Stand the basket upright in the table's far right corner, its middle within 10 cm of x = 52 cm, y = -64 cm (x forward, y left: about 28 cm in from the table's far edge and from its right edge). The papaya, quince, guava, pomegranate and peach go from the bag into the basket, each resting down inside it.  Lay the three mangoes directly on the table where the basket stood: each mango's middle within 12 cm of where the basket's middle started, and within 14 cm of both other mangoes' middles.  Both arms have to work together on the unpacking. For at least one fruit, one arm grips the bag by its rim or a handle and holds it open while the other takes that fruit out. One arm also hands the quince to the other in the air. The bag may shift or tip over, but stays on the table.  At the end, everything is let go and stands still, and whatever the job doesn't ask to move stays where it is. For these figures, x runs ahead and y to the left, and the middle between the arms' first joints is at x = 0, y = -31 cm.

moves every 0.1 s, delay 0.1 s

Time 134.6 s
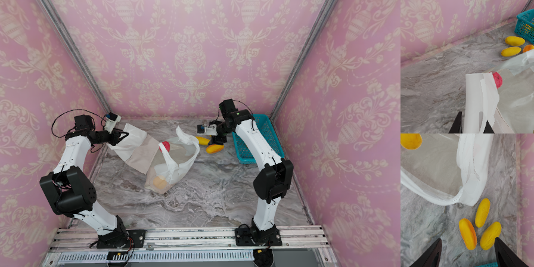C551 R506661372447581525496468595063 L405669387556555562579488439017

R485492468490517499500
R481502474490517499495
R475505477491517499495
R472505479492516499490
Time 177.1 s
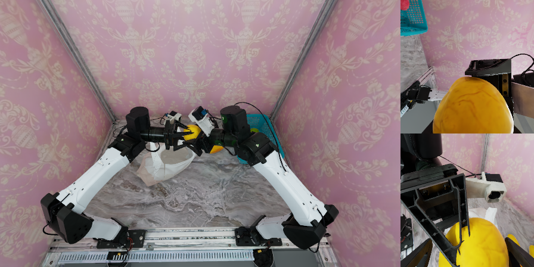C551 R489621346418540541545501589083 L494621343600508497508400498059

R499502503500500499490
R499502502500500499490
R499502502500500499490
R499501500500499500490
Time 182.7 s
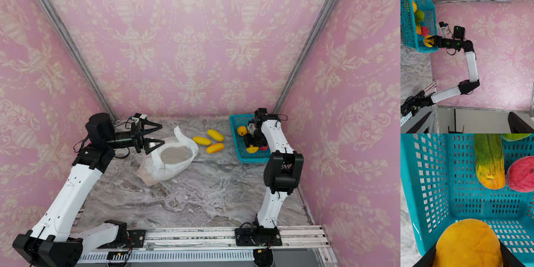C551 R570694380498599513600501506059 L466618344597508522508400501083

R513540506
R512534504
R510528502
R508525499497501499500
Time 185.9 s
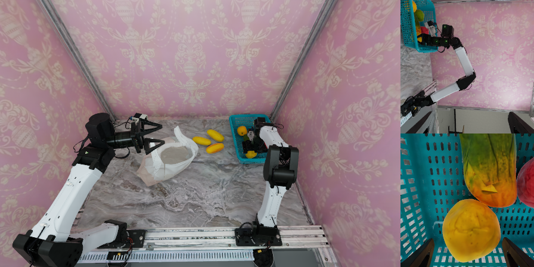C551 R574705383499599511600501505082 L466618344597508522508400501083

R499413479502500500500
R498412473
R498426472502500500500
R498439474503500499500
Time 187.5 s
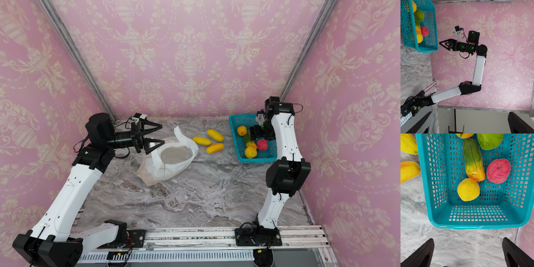C551 R574670375500598518600499505082 L466618344597508522508400500083

R500503501
R500503500
R500503500
R500503499
R500502499
R500502499
R500502499
R500502499
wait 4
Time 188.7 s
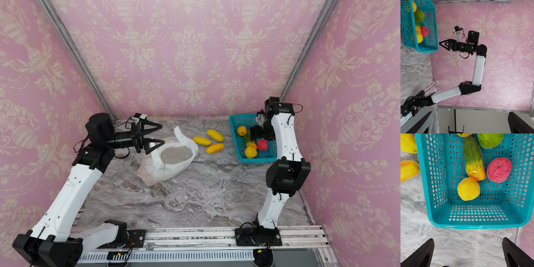C551 R574670375500599517600499505082 L466618344597508522508400500083

hold
hold
hold
hold
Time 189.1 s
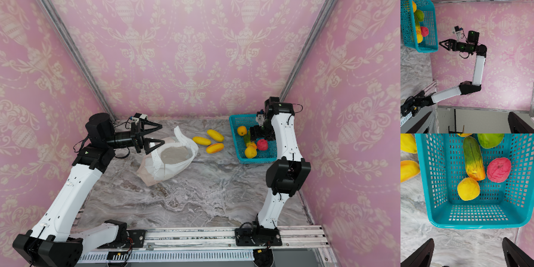C551 R574670375500599517600499505082 L466618344597508522508400500083

hold
hold
hold
hold
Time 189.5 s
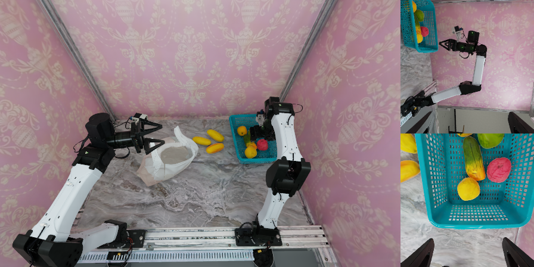C551 R574670375500599517600499505082 L466618344597508522508400500083

hold
hold
hold
hold
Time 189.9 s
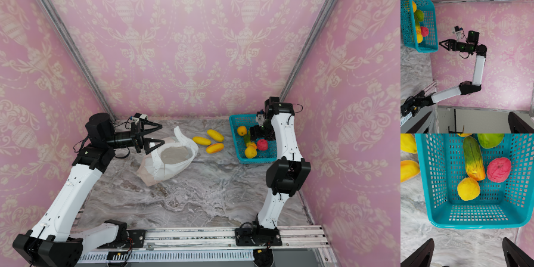C551 R574670375500599517600499505082 L466618344597508522508400500083

done
